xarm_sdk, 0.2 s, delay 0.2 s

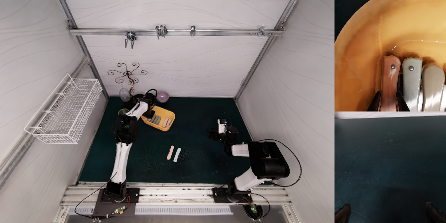R 386 -284 60, 85 17 -50, 14 -99 -10, 94. L 537 206 26, 34 11 -93, -36 -90 -24, 20. Camera -121 56 872, 64 -1 -77, 0 -100 1
right.set_servo_cartesian([386.4, -283.7, 59.6, -168.3, -59.6, -2.3])
right.set_gripper_position(850)
left.set_servo_cartesian([536.6, 206.2, 26.5, -165.7, -15.3, -25.5])
left.set_gripper_position(183)

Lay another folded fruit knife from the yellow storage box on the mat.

right.set_servo_cartesian([386.5, -283.7, 59.7, -168.3, -59.6, -2.2])
left.set_servo_cartesian([538.5, 197.6, 44.4, -165.7, -14.9, -25.5])
left.set_gripper_position(117)
